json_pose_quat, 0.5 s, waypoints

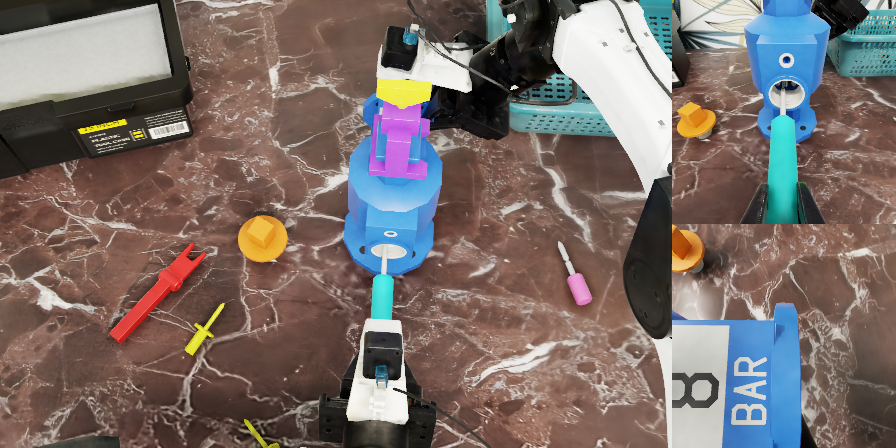R 468 -94 97, 4 56 -83, 100 -10 -2, 9. L 219 -34 95, 95 -7 -31, -8 -100 0, 20. Camera 7 -2 857, 41 1 -91, 0 -100 -1
{"right": {"position": [0.468, -0.094, 0.097], "rotation": [0.204, -0.710, -0.640, -0.209], "gripper": 0.009}, "left": {"position": [0.219, -0.034, 0.095], "rotation": [0.022, 0.808, -0.034, 0.587], "gripper": 0.020}}

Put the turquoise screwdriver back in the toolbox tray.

{"right": {"position": [0.470, -0.097, 0.097], "rotation": [0.203, -0.713, -0.639, -0.207], "gripper": 0.000}, "left": {"position": [0.224, -0.029, 0.099], "rotation": [0.023, 0.810, -0.027, 0.586], "gripper": 0.000}}
